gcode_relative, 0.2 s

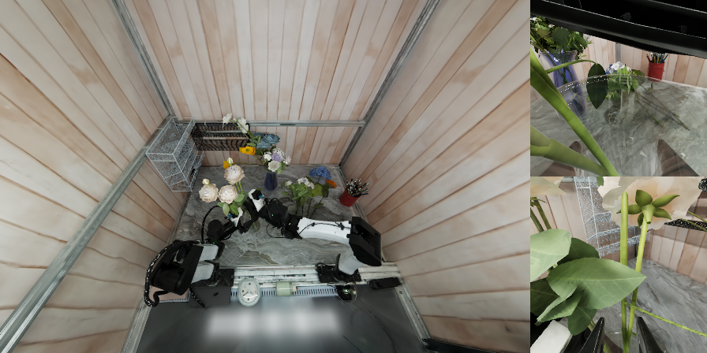R 268 135 266, 61 78 -12, 78 -62 -6, 27. L 251 126 165, 57 -82 0, -82 -57 0, 67. Camera -110 63 897, 64 -2 -77, -3 -100 1

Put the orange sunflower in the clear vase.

T1 G91 G1 X-26.2 Y-49.2 Z-2.3 A-0.7 B1.3 C-0.9 S28.1
T2 G91 G1 X0.0 Y0.0 Z0.0 A0.0 B0.0 C0.0 S26.3
